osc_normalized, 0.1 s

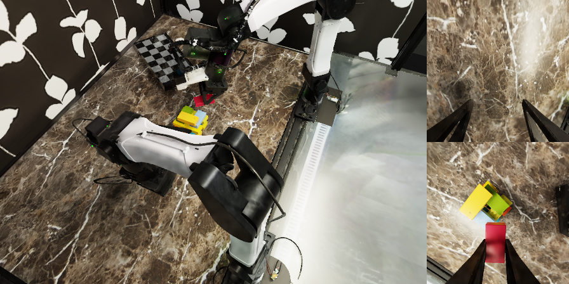R 298 -70 105, 21 20 -96, 64 -77 -2, 29. L 292 235 98, -1 -17 -99, -100 1 1, 80. Camera 27 455 740, 24 -51 -83, -91 -42 0

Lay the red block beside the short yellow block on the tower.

[0.010, 0.045, -0.016, 0.001, -0.005, -0.222, 0.65, 0.000, 0.000, 0.000, 0.000, 0.000, 0.000, -0.71]
